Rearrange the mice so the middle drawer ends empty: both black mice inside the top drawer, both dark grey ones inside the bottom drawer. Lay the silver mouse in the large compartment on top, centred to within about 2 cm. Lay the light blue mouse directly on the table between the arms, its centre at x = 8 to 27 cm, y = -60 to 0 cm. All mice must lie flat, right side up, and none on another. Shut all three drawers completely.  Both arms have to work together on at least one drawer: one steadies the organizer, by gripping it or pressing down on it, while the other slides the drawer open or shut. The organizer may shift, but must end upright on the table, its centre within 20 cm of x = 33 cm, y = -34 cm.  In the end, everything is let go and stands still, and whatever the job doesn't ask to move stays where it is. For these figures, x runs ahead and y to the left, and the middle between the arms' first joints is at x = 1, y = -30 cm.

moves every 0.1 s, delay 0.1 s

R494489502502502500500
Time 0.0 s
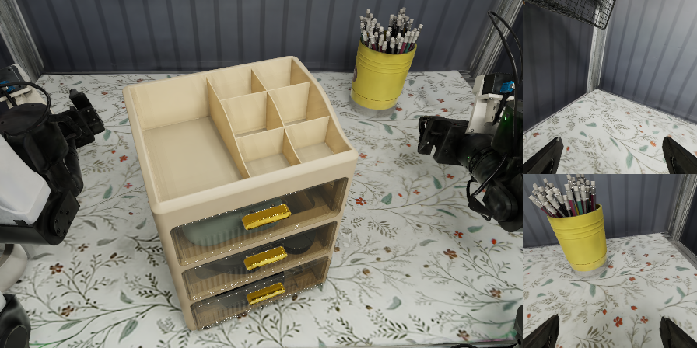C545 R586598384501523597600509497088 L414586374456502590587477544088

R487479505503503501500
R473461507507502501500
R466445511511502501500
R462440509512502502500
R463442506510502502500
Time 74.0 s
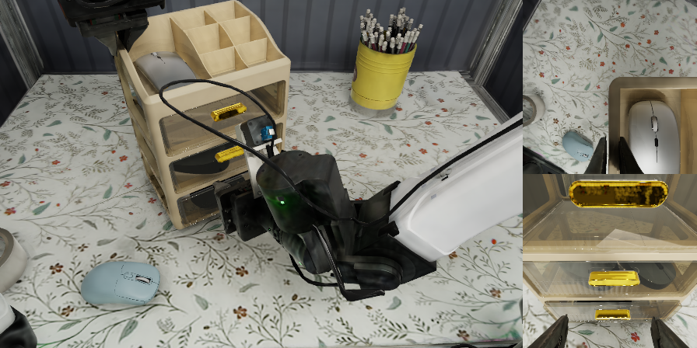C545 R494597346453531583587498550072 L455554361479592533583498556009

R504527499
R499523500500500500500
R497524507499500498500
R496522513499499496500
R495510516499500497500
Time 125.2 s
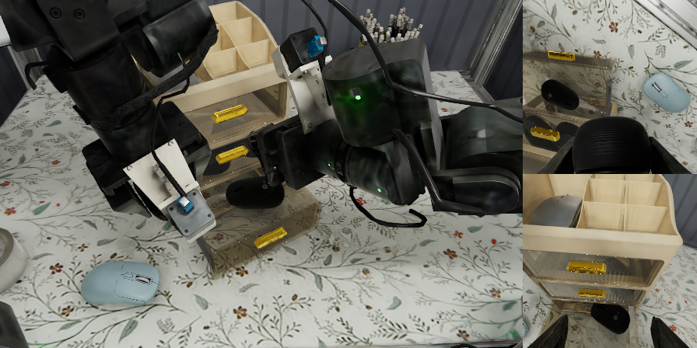C545 R504572344450538578583494556072 L478579318513597520423523440060

R479493513504506507500 L483464496505492497490
R474495516504503507500 L482460496506491496490
R478502520502502504500 L482456497508491494490
R483506523501502501500 L481455499508491493490
R488503522 L487463503507492493490
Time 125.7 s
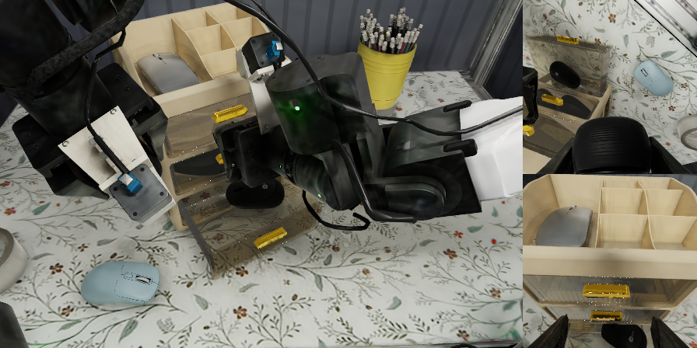C545 R495573349453533582586496551072 L470565314515595528428530437060

R488501517500500500500 L492471505506493494490
R491500509 L498483505503496496490
R493501503 L502489506502497497490
R496503500 L504491506502497497490
R497504500 L506492506502498496490
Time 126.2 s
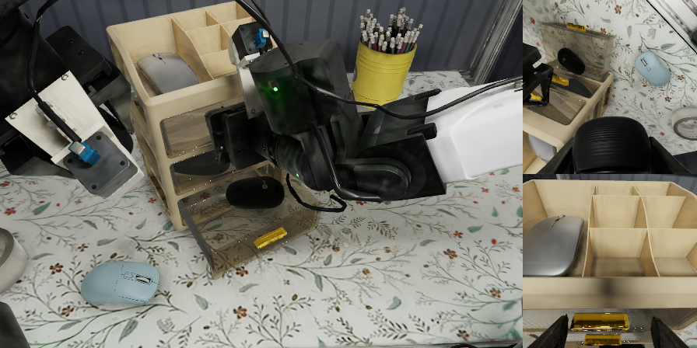C545 R493573354454532583587497549072 L466558314516593533432535435060

R497504500500499499486 L507492507503498496490
R497504500500499499486 L507492507503498496490
R497504500500499499492 L507492507502498496490
R501503501 L506494506502498497490
R501501500 L505497505
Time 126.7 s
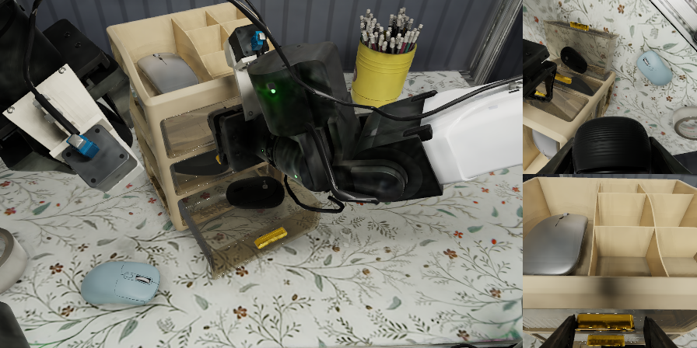C545 R492573354453532582586497551058 L466557314517592534433536435060

L504499503
R501500500500500500487 L502500501
R501501500500500499487
R503500501500502499493
R503500502
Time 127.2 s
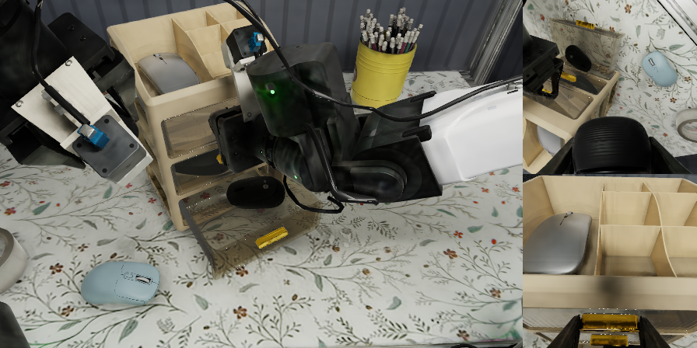C545 R491574354452532581585497552050 L467556316518592536435538434060

R503500502
R503500502
R503500502500502499506
R503500502
R513503491500504498500
R524507480499506498500
R526507481499506497500
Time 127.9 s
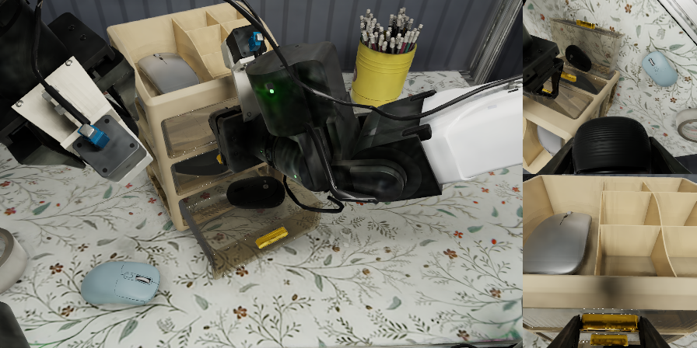C545 R491574353452533581586497551050 L467556316518592536435538434060

R532508474500505497500
R533508471500505497500
R531508475500505497500
R532507474501505497500
R532507471501504497500
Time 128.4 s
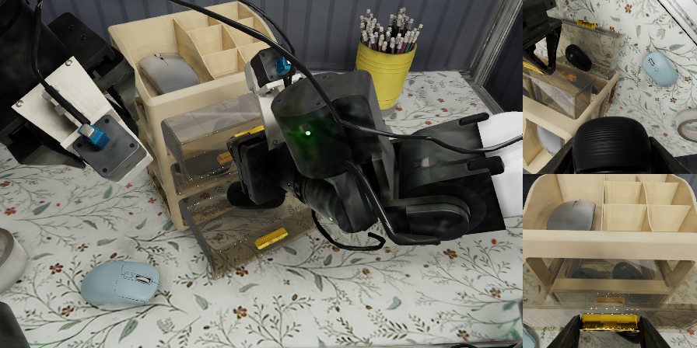C545 R498574341453533582586497551050 L467556316518592536435538434060

R530507477501505497500
R527506480501505498500
R523505482501503498500
R522505484502503498500
R520504486502503498500
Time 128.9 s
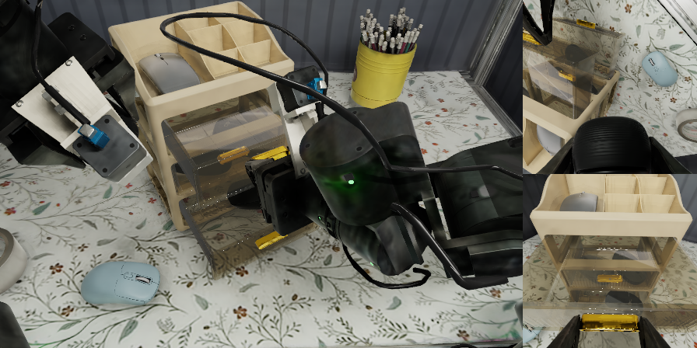C545 R505574331453533582586497551050 L467556316518592536435538434060

R515504493502503499500
R512503497501502499500
R511500500501503499523 L513501506501501498490
R510498501501503499523 L527501513502502496490
R507498500501502500513 L530500514502502496490
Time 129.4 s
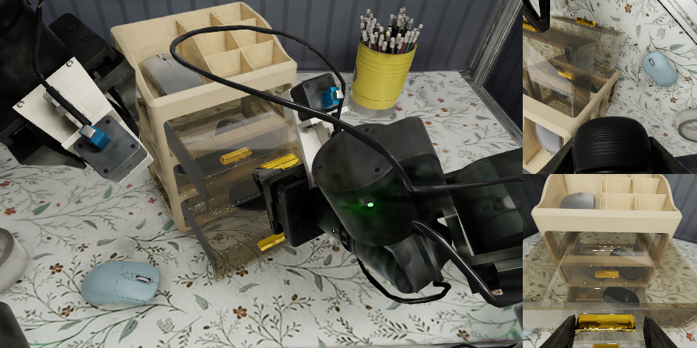C545 R508573330456532584587496548065 L468556316519591536435539435060

R506503490499497498500 L538500515502502495490
R508507483497493495500 L543499516501502495490
R511510480497492493500 L545497516501502494490
R522511489493488493500 L545494517500503496490
R532512498490485492500 L546494517498505498490
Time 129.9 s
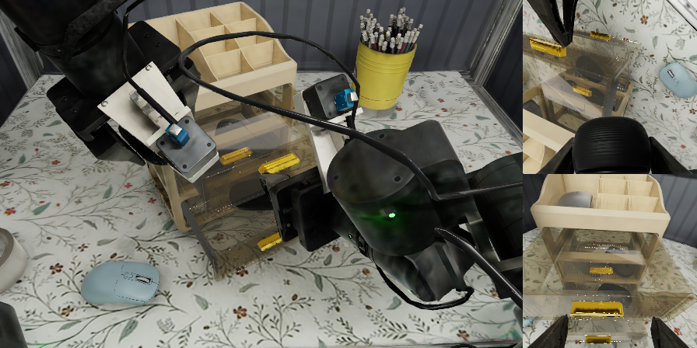C545 R511572328456533584587492549072 L480560320520592534432538437060

R528513500490484493500 L538495513498504499490
R524510500490481494500 L536498515497504501490
R518510498490477494500 L534498515496504502490
R516511498490477494500 L533497516496503502490
R515509500492478497500 L528501513495503502490
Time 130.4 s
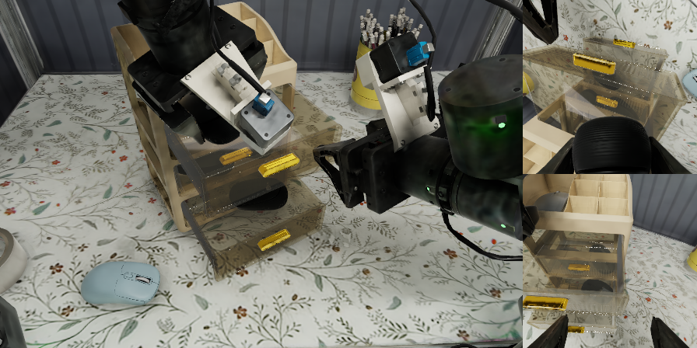C545 R527568335452538579584495554072 L495559329519593531429535438060

R511508502494478499500 L522502509494503503490
R510505506495478500500 L520499508494504502490
R510505507496478501500 L516496507496503501490
R508503505497477503500 L510496503497503500490
R506499504499477505500 L506495500497503499490
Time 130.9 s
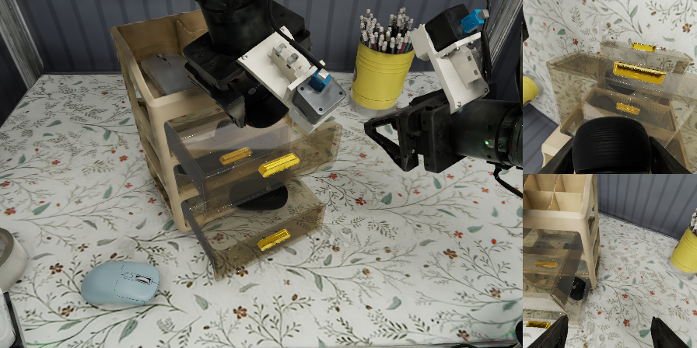C545 R542568346451543576583496555072 L505559335517594528428531438060

R497497499500477505500 L504495499498503499490
R493496498500478505500 L504497499498502499490
R491494497501479505500 L503501499497502500490
R494493499502482506500 L503501499497502500490
R494493498502485506500 L503501499497502500490
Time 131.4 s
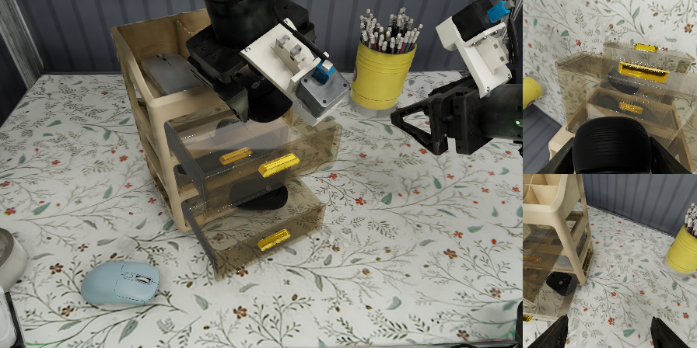C545 R551569353447545572580498561072 L505558336518594528427532439060

R491493496502485506500 L502500499
R491491496502487505500
R491491496502488505500
R491493496502490505500
R491495495501491505500
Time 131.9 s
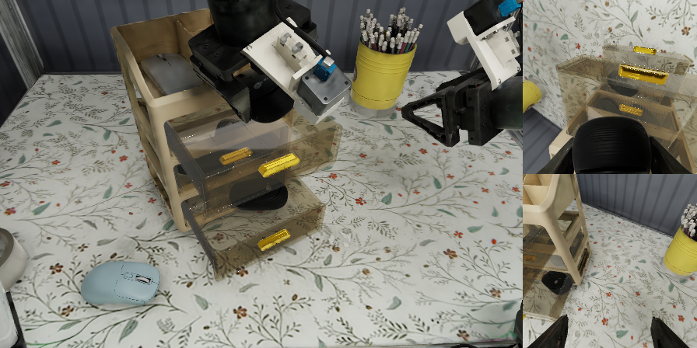C545 R554569356444545570578499563072 L506558335519595525426531440060

R492495495501492505500
R492494496501492505500
R490493495502491505500
R488493494502491504500
R487493492502491504500
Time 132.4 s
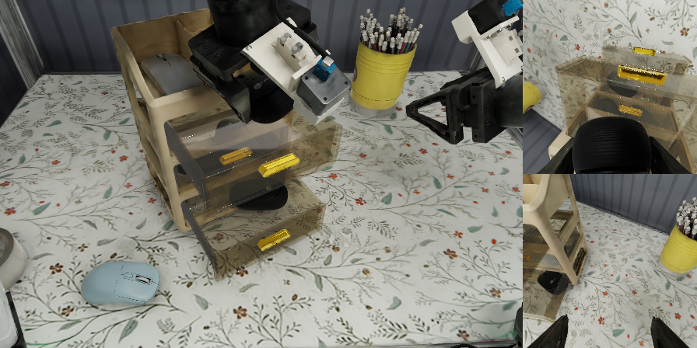C545 R556570358445545570579499562072 L506558335519595525426530440060

R486493492502491505500
R487493492502491505500
R487494492501491505500
R488495493501492504500
R490496494501493504500
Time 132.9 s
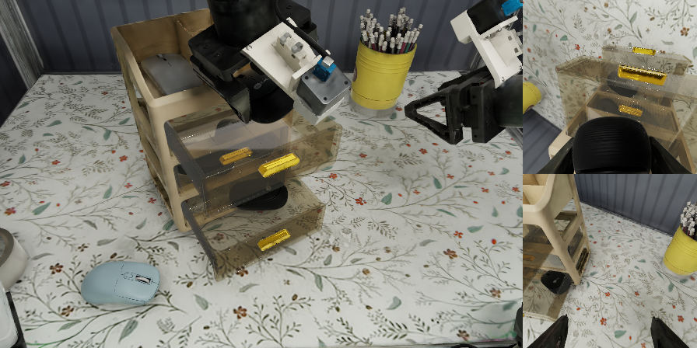C545 R555570357443545569577500564072 L506558335519595525426530440060

R493497496501495503500
R495498498501497502500
R497499499
hold
hold
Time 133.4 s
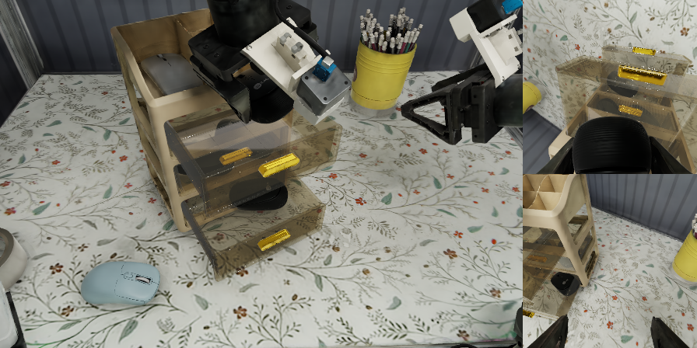C545 R553568356438542566573502568072 L506558335519595525426530440060

hold
R501502500
R501502500
R501503500
R501503500
R501503500
R501503500
R501502500
hold
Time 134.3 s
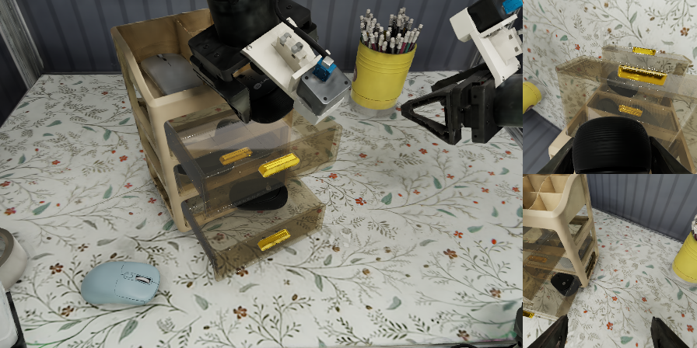C545 R553568356438542566573502568072 L506558335519595525426530440060

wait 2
L504503499496503496490
L507506497491506491490
L508509497485510487490
L509511495481512485490
L509509494480515483490
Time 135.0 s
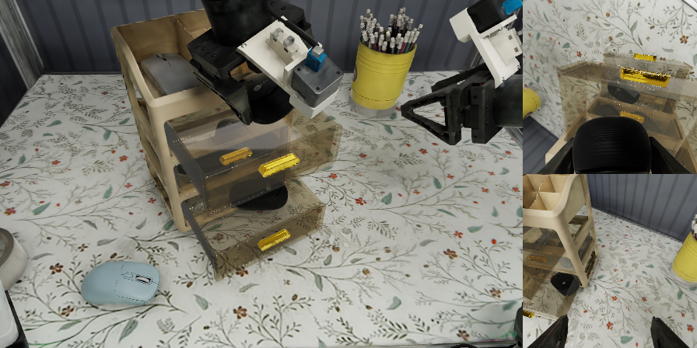C545 R553568356438542566573502568072 L506559336526595516427530439060

L510510495479516483490
L508514499483513487490
L506515502488509491490
L499518502496501501490
L494521502502496509490
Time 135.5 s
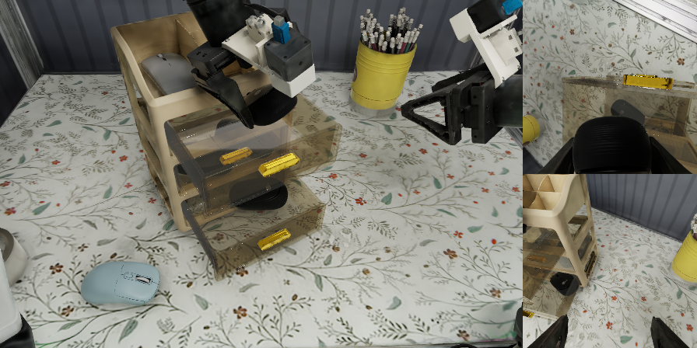C545 R553568356438542566574501568072 L506562339541591495425531441060

L492525503507492515490
L489525504510489519490
L492523503513494521490
L494519504514498523490
L498519507515503523490
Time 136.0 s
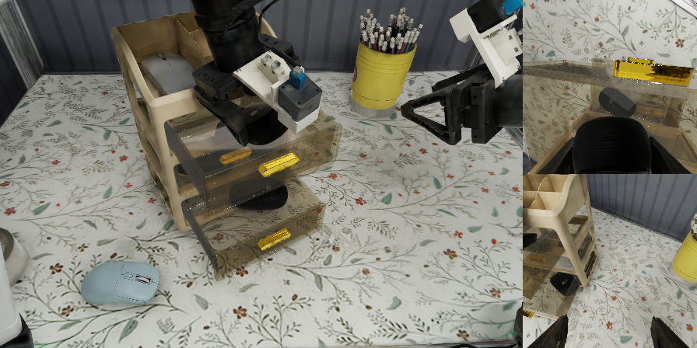C545 R553568356438542566574501568072 L505571341524597505424522439060

L503522510514506525490
L505519508509506520490
L505514505506505515490
L499507501503503510490
L495501497501502506490
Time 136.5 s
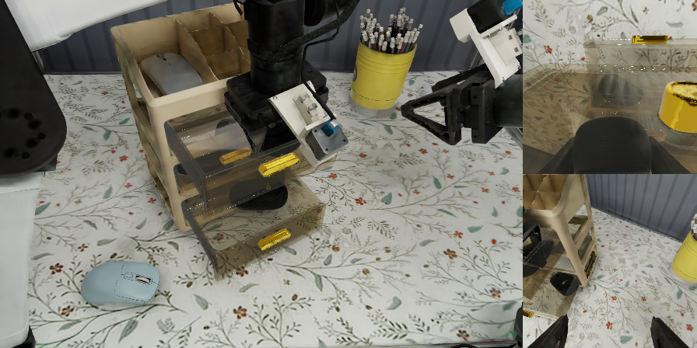C545 R553568356438542566574501568072 L510579345503598518416512446060

L494500495500502504490
L495500494500502504490
L495500493499502504490
L496500493499502503490
L497500494499502503514
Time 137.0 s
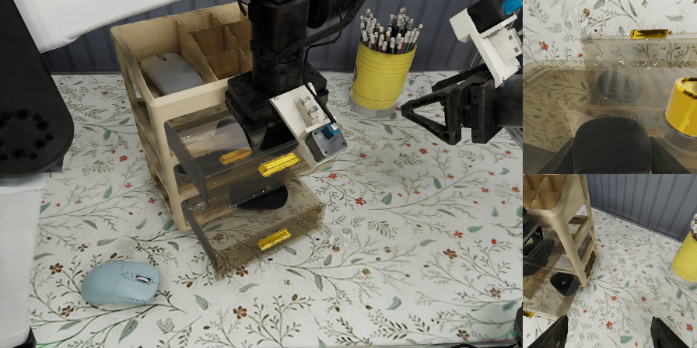C545 R553568356438542566574501568072 L509580345501598519416511447060

L498500496500501502510
L498500497500501501507
hold
hold
hold
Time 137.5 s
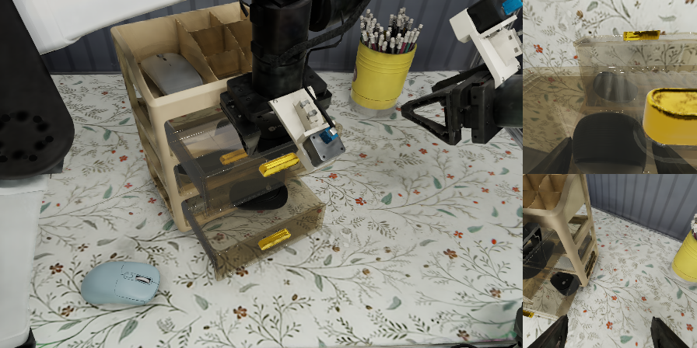C545 R553569356438542566574502568072 L509580343499598518415509448070

hold
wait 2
R500505496498507499500 L505496503503498491500
R500510491496515498500 L510492507507497483500
R490506482498519498500 L505485502507494481500
R484501478500521499500 L501482496504492482500
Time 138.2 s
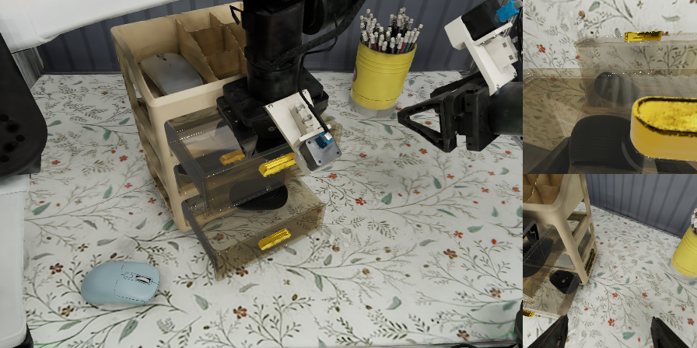C545 R551570353442544568576501565072 L508580343504598521415514449070

R491499486501520500500 L501483498502492486500
R493497492502520502500 L495479494499490488500
R492499496501519502500 L489475489498489489500
R480495489503515503500 L482471483496487490500
R488491496504513503500 L484475485496489492500
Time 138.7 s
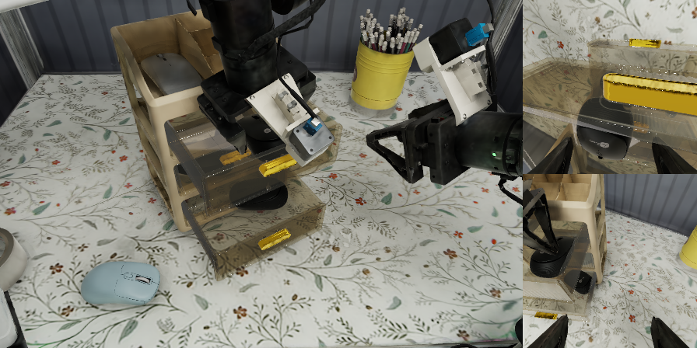C545 R539570341447543573580499559072 L505572339515596525422527443070

R489488498505515505500 L481479484496489493500
R485484498507515508500 L478484483495489494500
R472480488508511511500 L473484480494488493500
R479480494507510511500 L477485483495490493500
R481483495507512511500 L475488480495490493500
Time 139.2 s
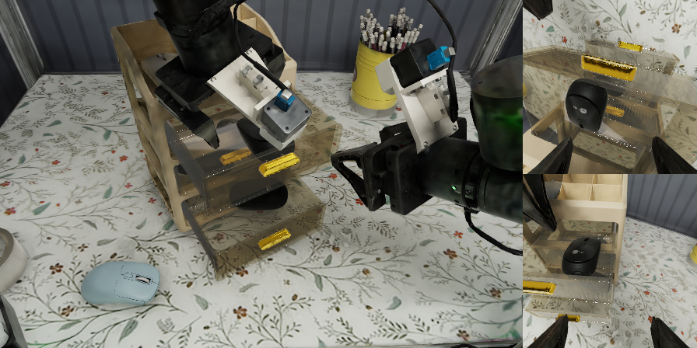C545 R529571333449541575582497557072 L496563332519595526431532435070

R477485493507512511500 L472493478494490494500
R468488486506510511500 L467496475493490494500
R478488493505509510500 L477496482495492495500
R484485497505509510500 L476498481495493495500
R486482497504507509500 L477502481494493496500
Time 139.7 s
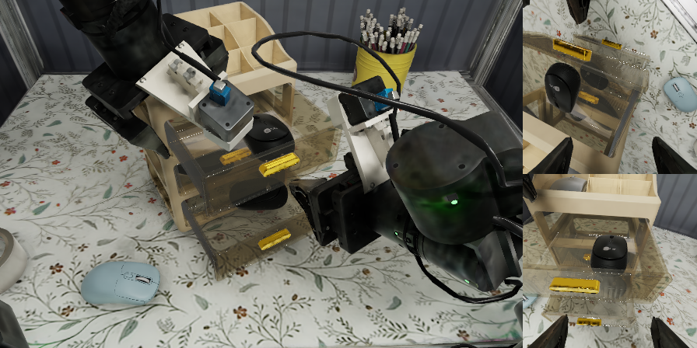C545 R518574327452537580585494553072 L485559324523594526439534428070

R483486493504505507500 L473504481494493496500
R483489493503503505500 L477501483495493496500
R488489496503503505500 L481499486496494496500
R490486498502503506500 L486500490495494497500
R491485499502503506500 L488501493495495498500
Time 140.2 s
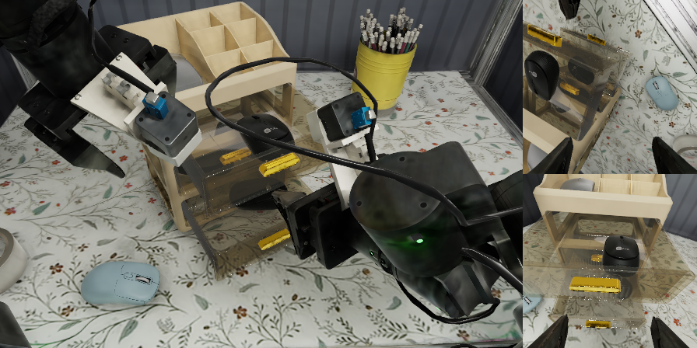C545 R514576324454535581585492552072 L474559318524594525445535424070

R491486499502503506500 L491501494496495498500
R492487499501503506500 L492501494496496498500
R493487500501503505500 L494500494497497498500
R494486500501502506500 L494501495497497498500
R495486500502502505500 L495502495497497498500
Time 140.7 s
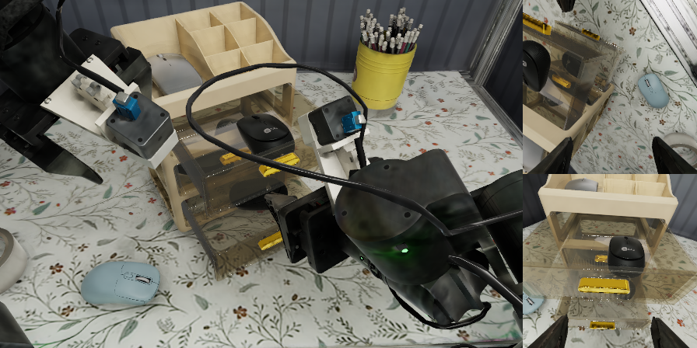C545 R512576323454535581585493552072 L470559316524594525449534421070

R496487500502502505500 L495502495497497498500
R497487501502502505500 L498501496497498498500
R497487501501502505500 L500500498497498498500
R497489501501502504500 L502501499497499498500
R497491500501501503500 L502501500497499498500
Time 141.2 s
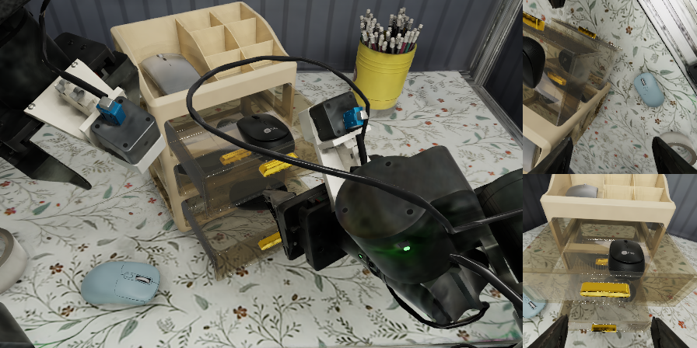C545 R511574323454533582586494551072 L468559315523594525450533420070

R499496500 L503501500497499498500
L503501500497499498500
L503501500
L502501500
hold
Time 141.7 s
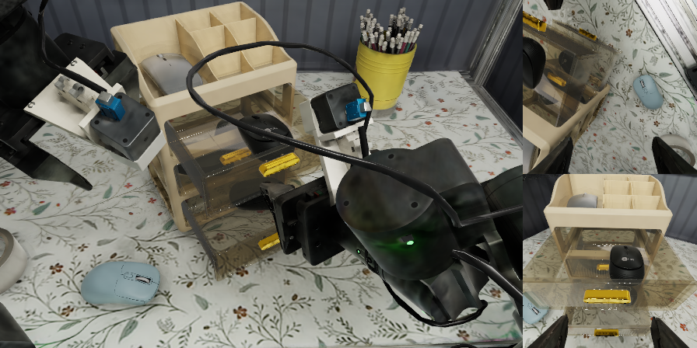C545 R511572324454532583586496550072 L468559315525594523451533419070

hold
hold
hold
R491501508500498500500
R482500515500496500500
R475501526500495500500
